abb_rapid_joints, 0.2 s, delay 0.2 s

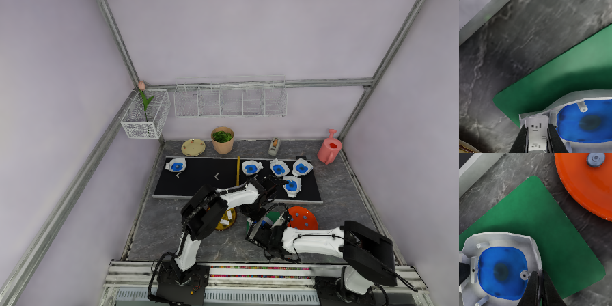R joints 71 102 54 -34 33 105, 189 -43 29, 55 -8 -83, -52 -81 -27, 5. L joints -47 114 78 -54 -1 -13, 246 42 28, -2 1 -100, -56 -83 0, 18. Camera -100 89 894, 64 8 -76, 9 -100 -3
T_ROB_R: MoveAbsJ [71.0,102.1,53.6,-34.3,33.1,105.2], vmax, fine, tool0;
T_ROB_R: g_MoveTo 4.6;
T_ROB_L: MoveAbsJ [-46.8,114.0,78.2,-54.2,-0.6,-13.0], vmax, fine, tool0;
T_ROB_L: g_MoveTo 17.7;

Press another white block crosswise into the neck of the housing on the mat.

T_ROB_R: g_MoveTo 0.0;
T_ROB_L: MoveAbsJ [-46.9,114.6,79.3,-55.1,-0.6,-13.1], vmax, fine, tool0;
T_ROB_L: g_MoveTo 32.7;
